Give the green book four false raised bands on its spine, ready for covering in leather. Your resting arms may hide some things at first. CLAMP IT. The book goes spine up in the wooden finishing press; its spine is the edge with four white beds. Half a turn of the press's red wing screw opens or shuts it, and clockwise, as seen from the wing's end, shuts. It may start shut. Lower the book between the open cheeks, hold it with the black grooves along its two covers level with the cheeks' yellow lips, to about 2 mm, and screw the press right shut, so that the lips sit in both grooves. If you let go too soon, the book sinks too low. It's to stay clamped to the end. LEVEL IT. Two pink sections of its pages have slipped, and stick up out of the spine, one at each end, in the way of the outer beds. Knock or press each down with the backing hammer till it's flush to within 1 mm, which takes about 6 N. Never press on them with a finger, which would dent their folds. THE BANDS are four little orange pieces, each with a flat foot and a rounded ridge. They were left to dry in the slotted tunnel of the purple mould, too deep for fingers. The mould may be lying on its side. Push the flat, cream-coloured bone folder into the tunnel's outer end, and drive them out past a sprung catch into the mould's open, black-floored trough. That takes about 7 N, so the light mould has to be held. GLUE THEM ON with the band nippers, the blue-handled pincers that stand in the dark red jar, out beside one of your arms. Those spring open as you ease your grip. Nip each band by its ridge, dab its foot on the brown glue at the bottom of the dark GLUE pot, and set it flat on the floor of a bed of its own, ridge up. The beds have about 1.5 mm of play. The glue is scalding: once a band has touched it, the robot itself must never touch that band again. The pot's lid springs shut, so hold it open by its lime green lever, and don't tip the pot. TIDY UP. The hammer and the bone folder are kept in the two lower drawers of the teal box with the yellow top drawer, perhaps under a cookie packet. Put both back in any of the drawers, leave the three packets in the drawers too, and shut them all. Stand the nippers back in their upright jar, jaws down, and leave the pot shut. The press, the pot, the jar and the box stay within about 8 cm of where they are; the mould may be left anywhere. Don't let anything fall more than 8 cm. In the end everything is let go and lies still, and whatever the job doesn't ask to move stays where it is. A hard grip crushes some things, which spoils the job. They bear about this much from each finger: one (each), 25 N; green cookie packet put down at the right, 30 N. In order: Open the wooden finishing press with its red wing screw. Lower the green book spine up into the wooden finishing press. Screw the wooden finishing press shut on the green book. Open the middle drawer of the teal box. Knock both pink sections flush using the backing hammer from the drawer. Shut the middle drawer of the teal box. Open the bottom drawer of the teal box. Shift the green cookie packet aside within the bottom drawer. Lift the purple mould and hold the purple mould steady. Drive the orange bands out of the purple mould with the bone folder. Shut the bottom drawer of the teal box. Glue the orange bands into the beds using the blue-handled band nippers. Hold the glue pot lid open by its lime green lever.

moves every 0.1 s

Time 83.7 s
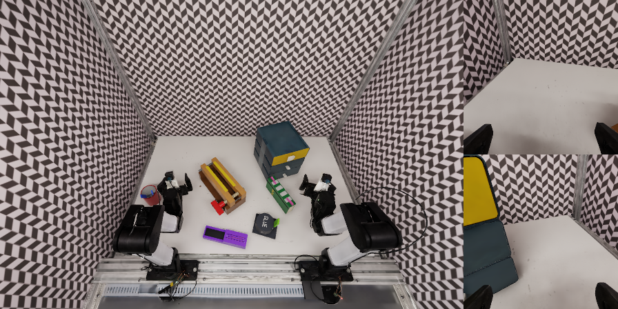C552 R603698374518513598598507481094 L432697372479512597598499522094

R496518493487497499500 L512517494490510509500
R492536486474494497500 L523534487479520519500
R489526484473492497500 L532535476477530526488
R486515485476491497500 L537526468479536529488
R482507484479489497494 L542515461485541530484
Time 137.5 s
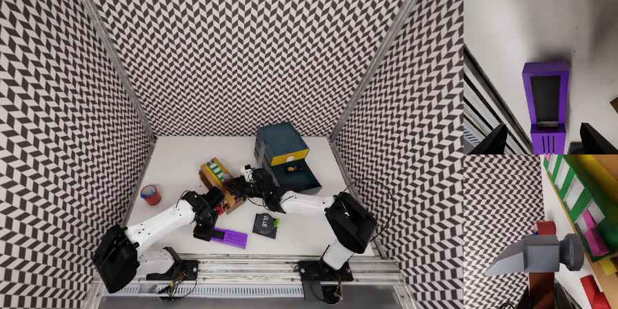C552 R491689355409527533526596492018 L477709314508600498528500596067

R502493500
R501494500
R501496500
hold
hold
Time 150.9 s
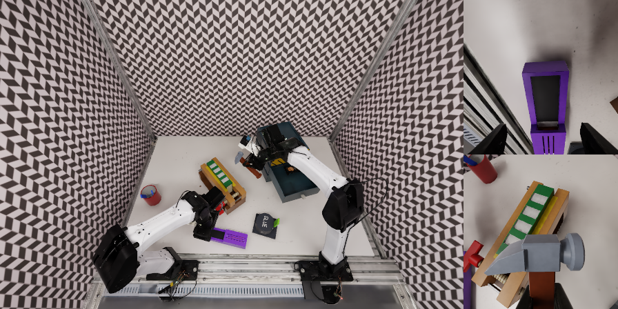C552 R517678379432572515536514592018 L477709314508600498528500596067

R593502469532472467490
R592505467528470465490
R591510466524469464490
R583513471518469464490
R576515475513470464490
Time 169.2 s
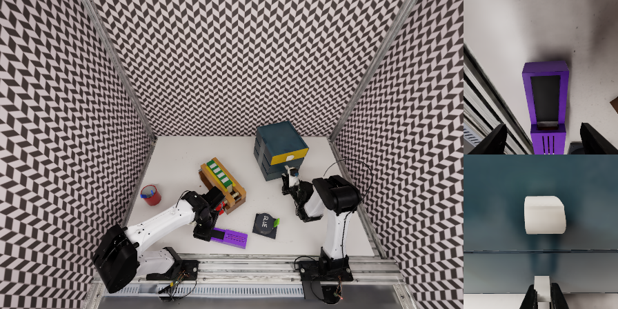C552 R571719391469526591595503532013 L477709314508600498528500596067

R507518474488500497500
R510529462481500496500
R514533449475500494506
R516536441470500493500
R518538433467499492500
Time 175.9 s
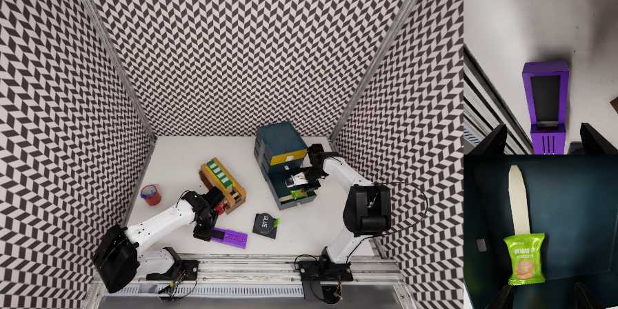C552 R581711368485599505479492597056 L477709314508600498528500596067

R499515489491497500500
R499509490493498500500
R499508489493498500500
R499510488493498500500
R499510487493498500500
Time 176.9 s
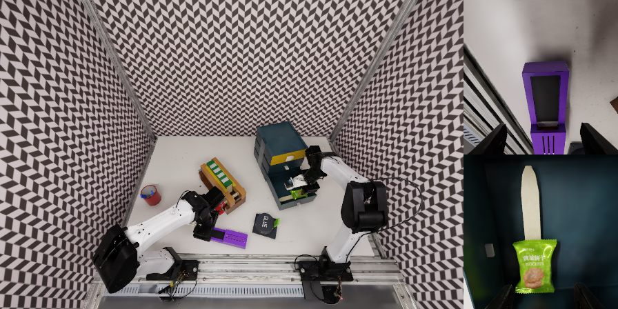C552 R581714366486599498476498597056 L477709314508600498528500596067

R500501498
hold
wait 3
R501505501499501500500
R502511501498500500500
R502518500496501500500
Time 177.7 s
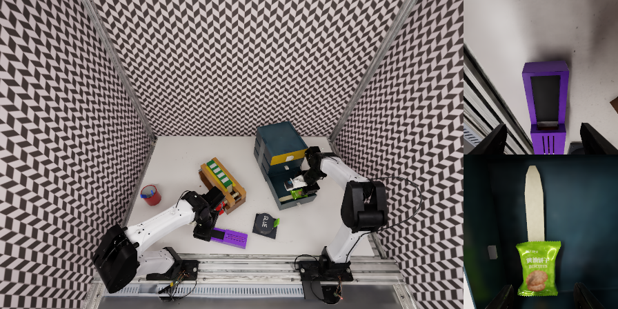C552 R581716365486599496476500597056 L477709314508600498528500596067

R502522500495501500500
R502517502497501500500
R502514504498501500500
R502512504
R502513504499501500500
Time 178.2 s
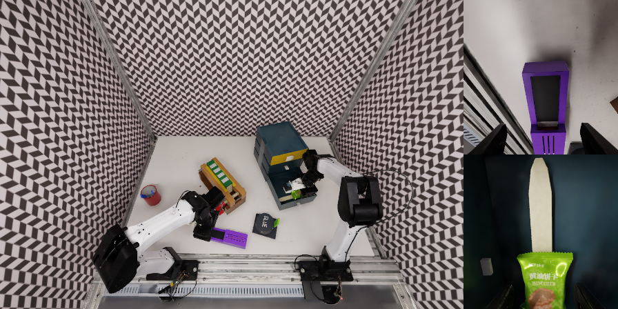C552 R581722364486599491476506597056 L477709314508600498528500596067

R502511503
R502510504498501500500
R502510503
R502511502497501500500
R502509502
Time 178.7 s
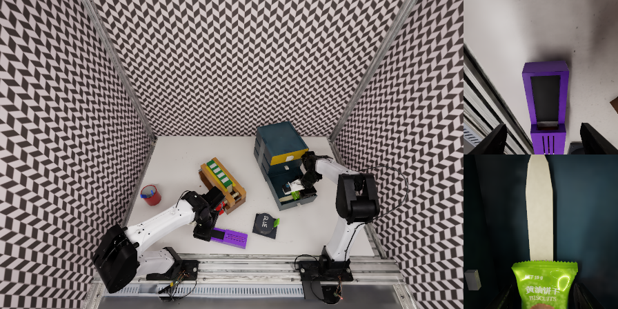C552 R581726364486598487476509597056 L477709314508600498528500596067

R502506502
R502503503
R502502503
R501502503
R501502503
R501502503
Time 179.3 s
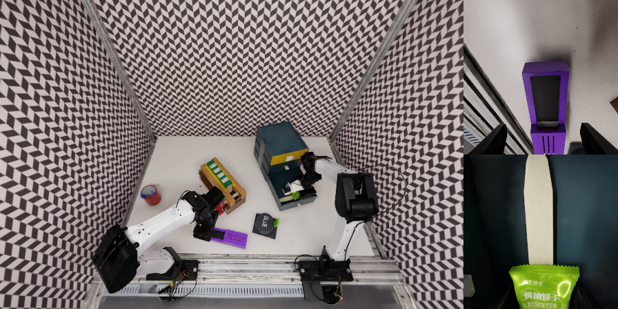C552 R581727363486598486476510597056 L477709314508600498528500596067

R501501503
R501500503
R501499503
R501498503
R501498502
R500499502
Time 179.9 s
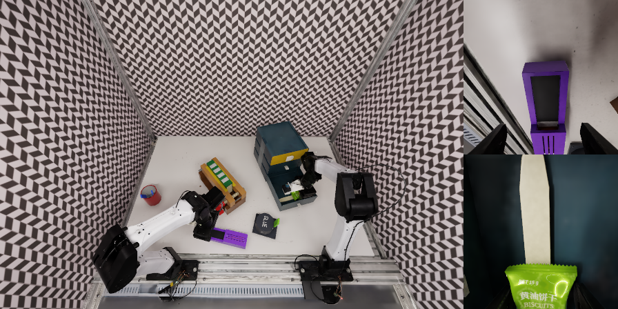C552 R581727364486598487476510597056 L477709314508600498528500596067

hold
hold
R500499500500500501495
R499500500500500501495
R499500500500500501495
R499500500500500501495
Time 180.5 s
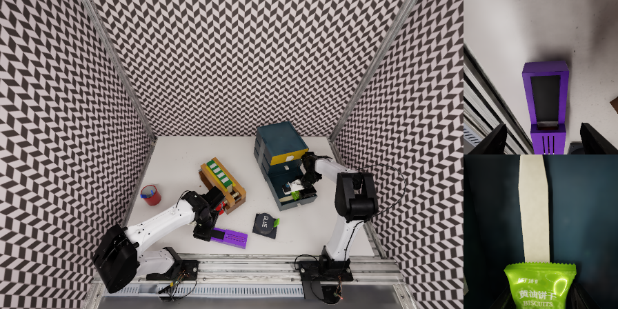C552 R582727364486598487476510597050 L477709314508600498528500596067

hold
hold
hold
hold
hold
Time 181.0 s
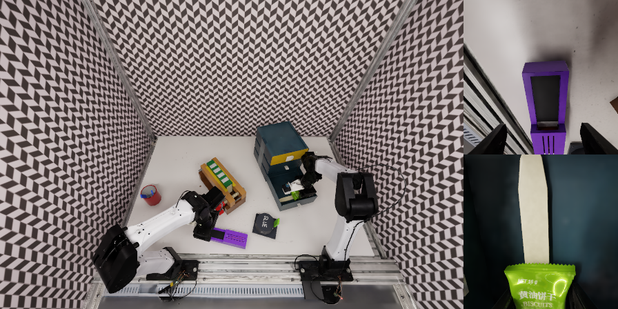C552 R581727364485598487476509597048 L477709314508600498528500596067

R500500500500499500495
R500500500500499500495
hold
hold
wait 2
R500500499500500499495
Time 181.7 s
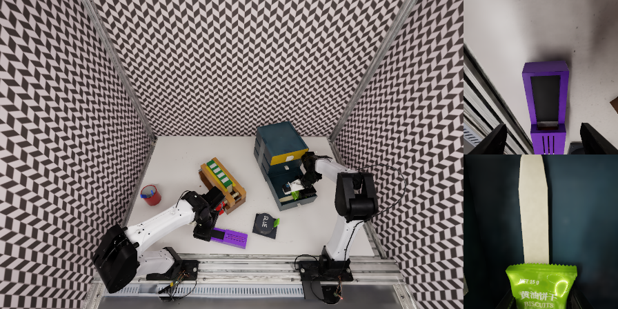C552 R581727364485598487476509597042 L477709314508600498528500596067

R500500499500500499495
hold
hold
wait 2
R501500500500501499495
R501500500500501500495
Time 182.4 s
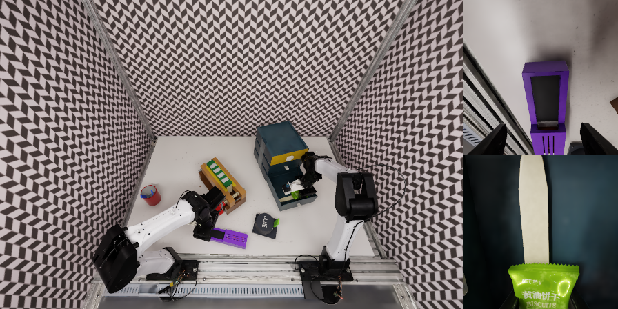C552 R581727364485598487476509597038 L477709314508600498528500596067

R501500500500500500495
hold
hold
R500500499500500500508
R500494500501500500500
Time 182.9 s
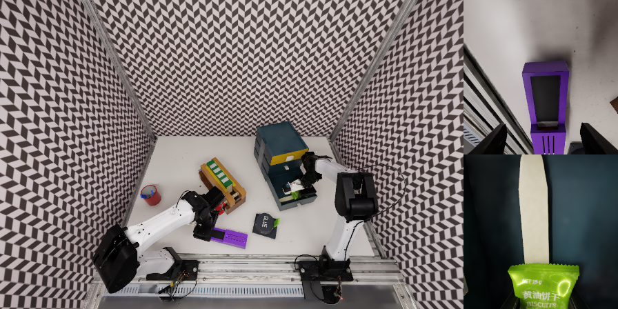C552 R581727364485598487476509597037 L477709314508600498528500596067

R500488500503500500500
R500482503506500500500
R499476505509500501500
R495479516515500503500
R492485525519500505500
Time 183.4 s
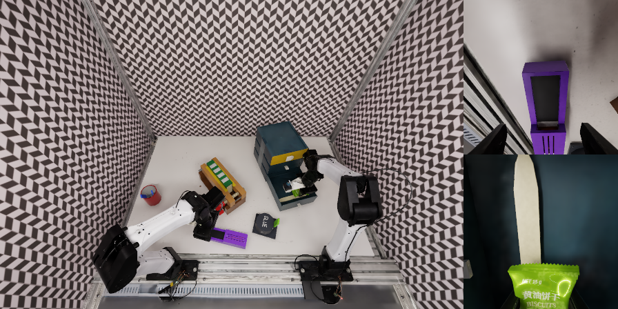C552 R581722367485599495476501597037 L477709314508600498528500596067

R492492521516500505500
R490494524517500506500
R489492526517500507500
R489490528518500507500
R490488524516501507500
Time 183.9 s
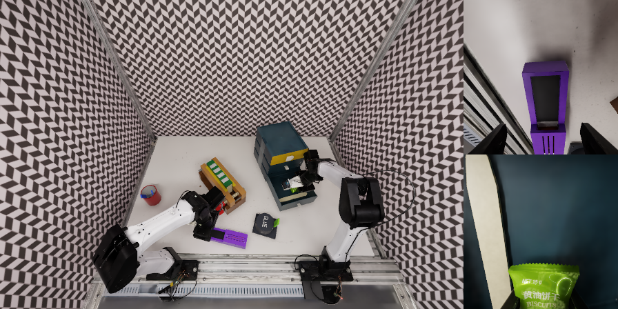C552 R579723374481598511476485596037 L477709314508600498528500596067

R491491520514501506500
R491492518513500506500
R491493517512500505500
R492492514510500505500
R493494512508500504500
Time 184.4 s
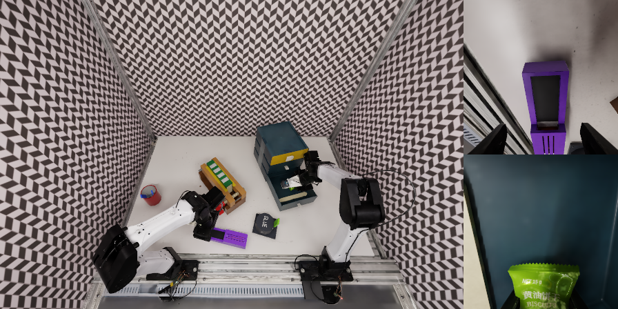C552 R578724378478596519477476594037 L477709314508600498528500596067

R493496509506500504500
R494499506505500504500
R494500504504500503500
R494499503503500503500
R495497504503500503500
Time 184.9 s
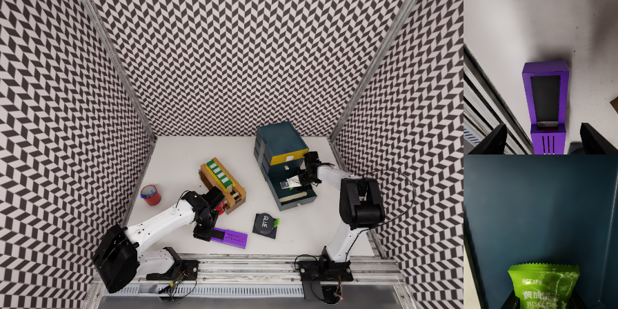C552 R578725379478595522477473594037 L477709314508600498528500596067

R495496504503500503500
R495496503503500503500
R494496503502500503500
R495496502502500503500
R496496503
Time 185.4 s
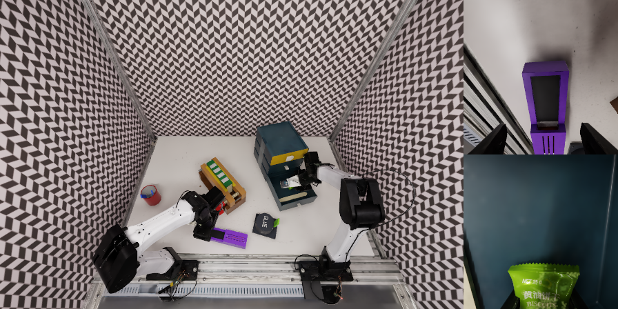C552 R577725379476594523478472593037 L477709314508600498528500596067

R497496502
R498497501
R499497500
R500498500
R500498500
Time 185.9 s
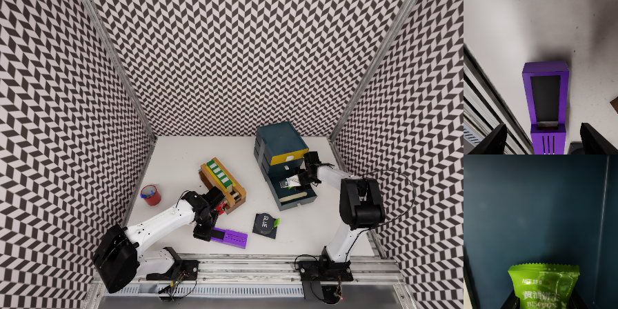C552 R577724380475594524478471593037 L477709314508600498528500596067

hold
hold
hold
hold
R500500500500500499517 L505506505502500498500
R500500500500500499517 L510512510504500496500
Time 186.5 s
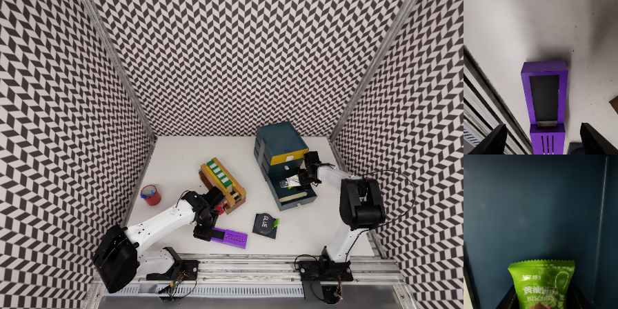C552 R576724380475594524478470593048 L477709314509600499528499596067

R501500500500500499511 L509521509504500496500
L507526506503500497500
R504494495498500499500 L505527504502500499500
R506488489497499499500 L504526505
R512482477492499497500 L501524502500500500500
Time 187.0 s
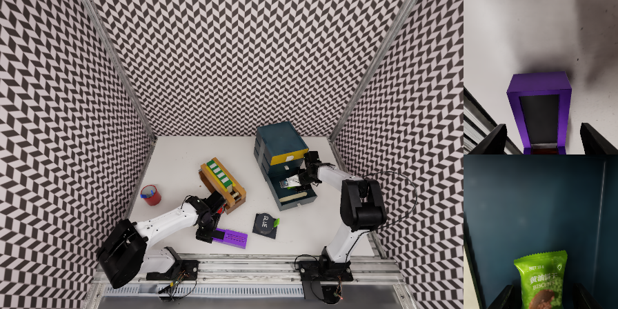C552 R576722378475594523478471593054 L478719315509600500528498596067

R516480467488498496500 L498523498498500501500
R514486473489498496500 L498515499
R518490471486498494495 L500509500
R520493468483498493495 L501504501
R521492475485498493495 L500503501
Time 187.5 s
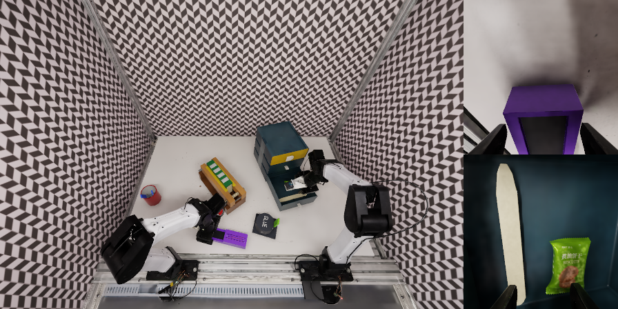C552 R581717369478597510475484596049 L478723314508600499528499596067

R519493482489499495495 L499503500
R513496489492499496495 L499503499
R509499491494499497495 L499503499
R506500494496499498495 L499502500499500501470
R506501496497499498495 L500501500500500501470
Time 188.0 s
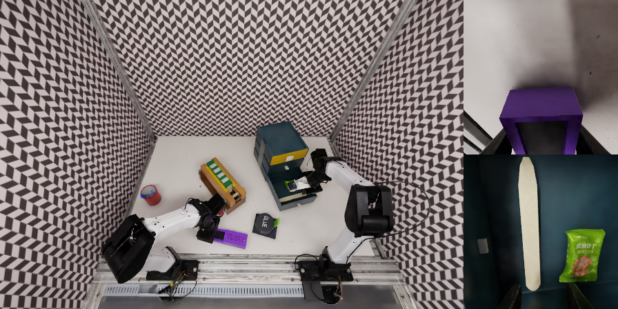C552 R583715366481598505475490596041 L478723314508600499529499596053

R505501497497499498495 L500500500500500500484
R505501497497499498500 L500500500500500500485
R505501498 L500500500500500500485
R504502499 L500500500500500500485
R502503499
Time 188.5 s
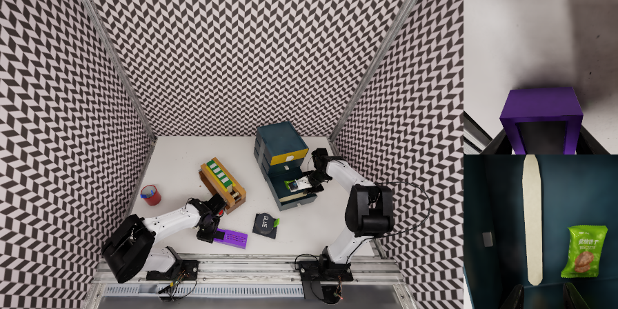C552 R584714365482598504474492596037 L478723314508600499529499596053

R501504499
R500503500 L495500495497500503490
R500502500 L490500489495500505490
L488491487494500505490
L487482485493501506490
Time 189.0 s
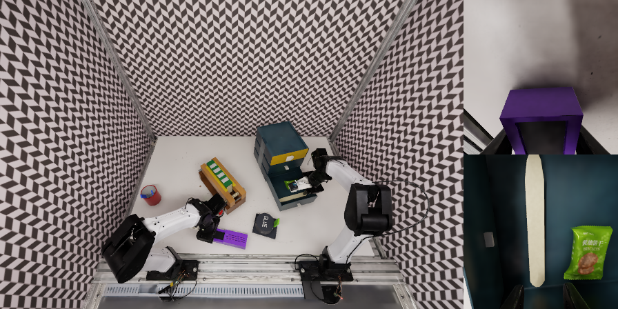C552 R585715365483598502474494596037 L477723313507600497529501596053

L489474487495501505490
L494469492498501502490
L500469498
L504473501
L505477503502500497490
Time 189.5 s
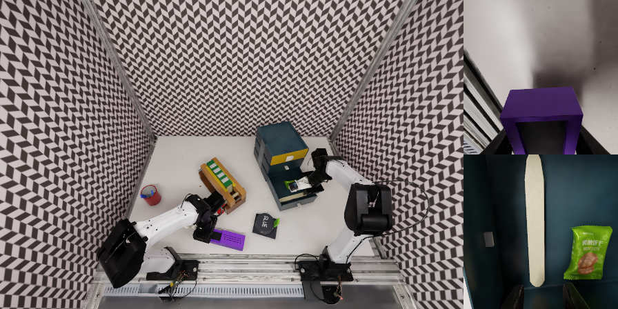C552 R585715365483598502474493596037 L475716311503600493529506596053

L505480504503500497490
L507481505504500496490
L508481506504500495490
L509481506504500495490
L509481506504500495490
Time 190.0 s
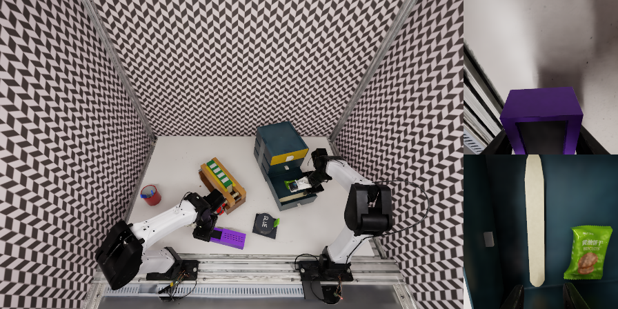C552 R585715365483598502474493596037 L475713312504600495529504596053

L509482506504500495490
L508484505504500495490
L507487504504500496490
L507488503503500496490
L507488503503500496490
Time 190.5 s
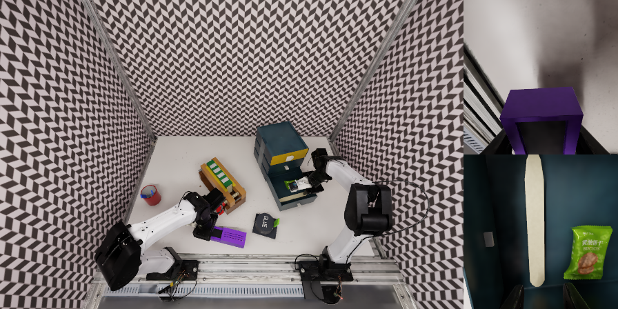C552 R585715365483598502474493596037 L476711313505600496529503596053

L507488503503500496490
L506490503503500497490
L504494502
L502498500
hold
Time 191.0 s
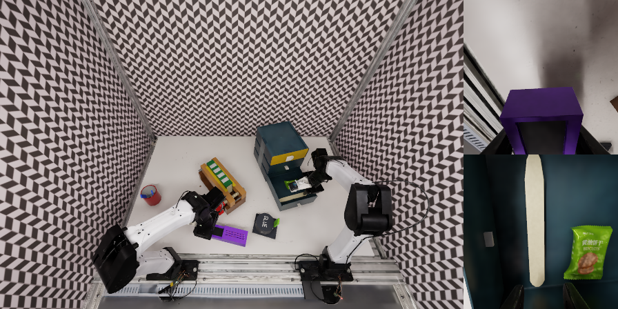C552 R585715365483598502474493596037 L477708314507600498529499596053

hold
hold
hold
R500506501 L491491494496504503490
R500511502499500500500 L481482487492507508490
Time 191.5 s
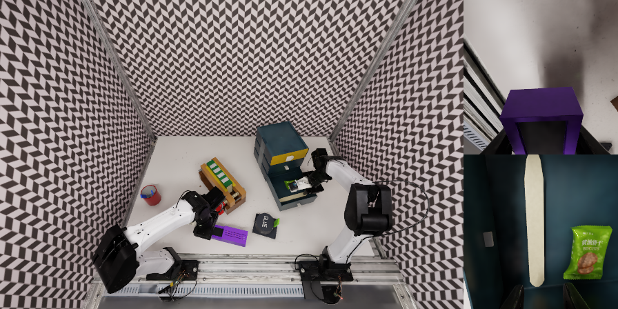C552 R585715365483598502474493596037 L477707313506600497530501595053

R501519501496500500500 L485463504496510505490
R502525499494501501500 L492450522501511501490
R502527497493501501500 L491455548503506500490
R502525498494500501500 L486468563503502502490
R500521497495500501500 L479488568499499504490
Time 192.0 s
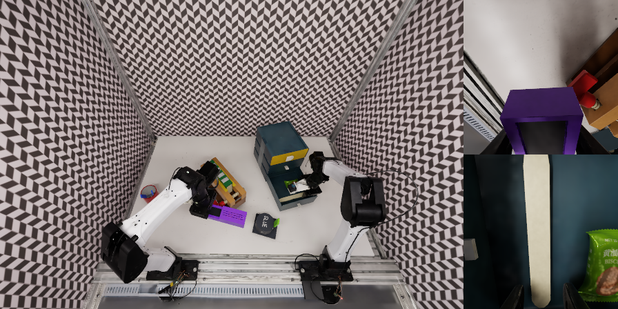C552 R586725365482598494475501597037 L475688330508600503531495595053

R499518496496500501500 L477499568498499505490
R498511497 L481505551498500504490
R498507497 L486508535498501503490
R498505496 L491507515498503503490
R498505495 L494506506498503502490
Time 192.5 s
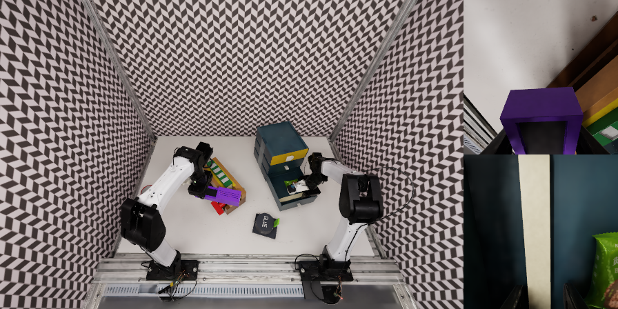C552 R586727366482598493475502597037 L470688348506600502528496596053

R498505494 L495505502498502502490
R498505494 L494505501498502502490
R498503495498499500472 L494505501498501502490
R499501498499499500472 L494505501498501502490
R499501499499500500485 L496505501
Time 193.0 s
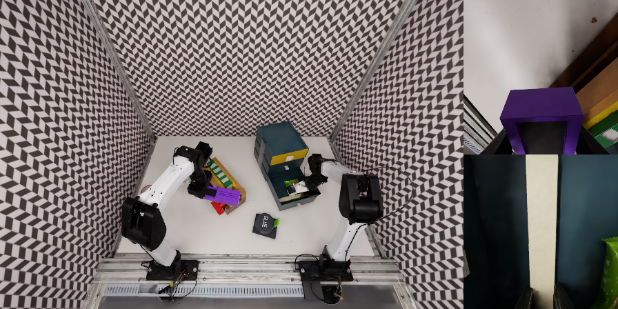C552 R586728364482598492475503597019 L469689348505600501529497596053

R500501499499500500491 L497503500
R500501499499500500491 L499502500
R500501499499500500491
R500501498
R500501497
R500495497
R500489497501500500490
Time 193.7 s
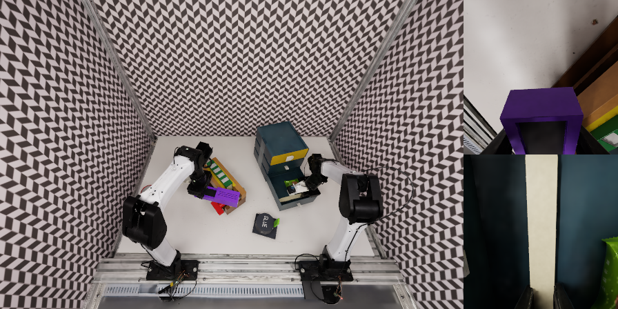C552 R586728364482598492475503597019 L469689349504600501530498595053

R500481497503500500490
R500473497505500500490
R500463498508500499490
R500455500511500499490
R500451501514500499490
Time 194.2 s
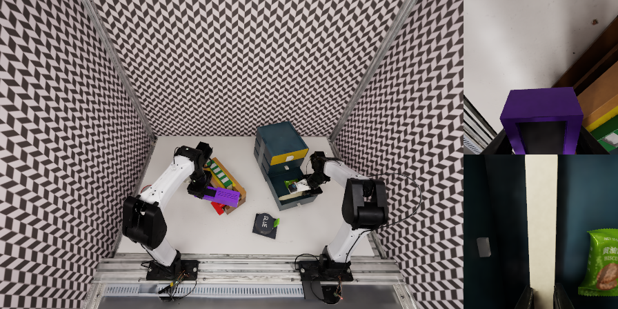C552 R586720364482598498475498597019 L469689349504600501530498595053

R501450501515500499490
R501457501513500499490
R501464500511500499490
R500476500507500499490
R500483500506500499490
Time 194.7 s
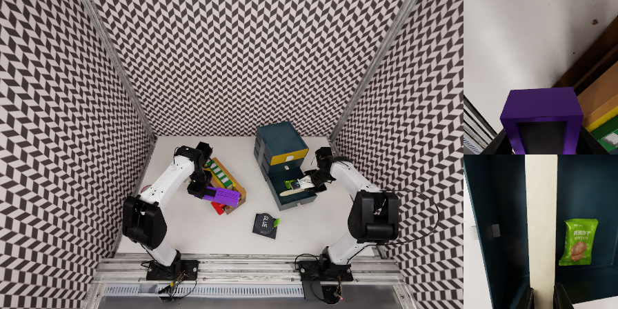C552 R586709365482598508475487596019 L469689349504600501530498595053

R501486501505500499490
R501486502505500499490
R501486502505500499490
R501486502505500499490
R501488502505500499490
R501492501503500499490
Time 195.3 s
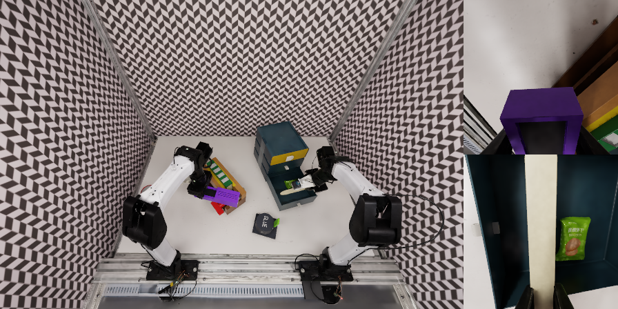C552 R586706365483598512475484595019 L469689349504600501530498595053

R501497501
hold
hold
hold
hold
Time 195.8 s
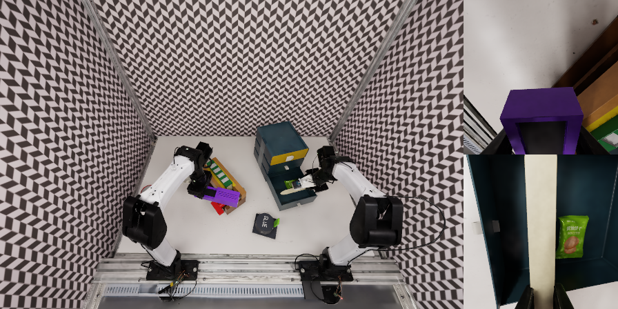C552 R586706365483598513475483595019 L469689349504600501530498595053

hold
hold
R492495491495509504490
R485490481491518508490
R468474474491525512490
R455458471493530516490
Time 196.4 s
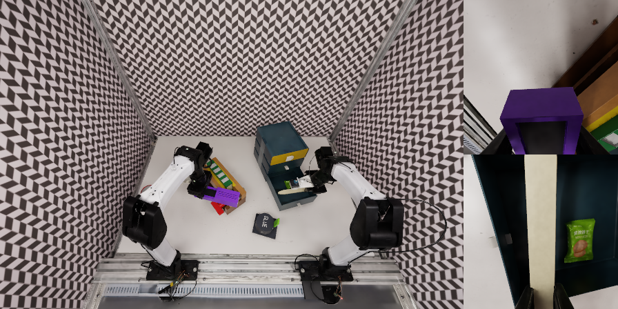C552 R582703360481598509489489599019 L469689349504600501530498595053

R441447470495533520490
R435445470495536523490
R430452468493531525490
R427459466492525525490
R430474463491515522490
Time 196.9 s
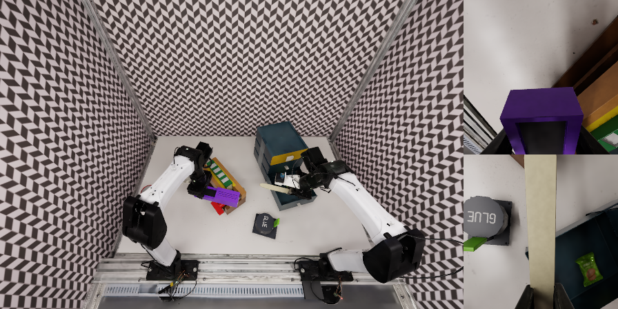C552 R556684347462592513519493598019 L469689349504600501530498595053

R433485461490507518490
R450494469492503513490
R464501476493501509490
R480500490496502507490
R488498498499502506490
